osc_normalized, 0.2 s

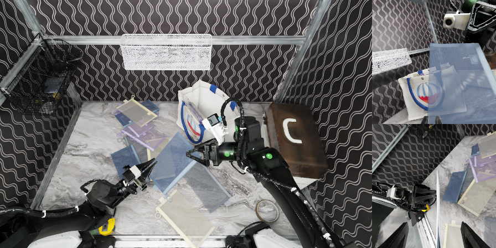R 228 -85 307, 23 91 -36, 68 -41 -61, 69. L 231 60 220, 68 -72 15, -67 -69 -28, 10. Camera -129 -55 885, 63 0 -78, 0 -100 0

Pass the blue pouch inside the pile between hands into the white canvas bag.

[0.026, 0.096, -0.040, 0.000, 0.000, 0.000, 0.37, 0.002, -0.002, -0.003, 0.002, -0.001, -0.006, 1.00]
